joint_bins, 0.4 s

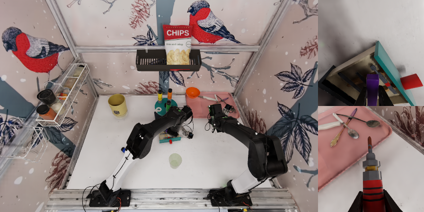R joints 11 92 58 -23 32 40, 397 -328 112, 54 -45 -71, -64 -77 -1, 26. L joints -47 139 126 -73 -9 69, 354 -31 50, 16 7 -98, -89 44 -12, 15. Camera -131 57 885, 65 0 -76, 0 -100 0

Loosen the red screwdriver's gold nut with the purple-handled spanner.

127 74 89 136 94 94 0 128 109 129 106 136 119 0
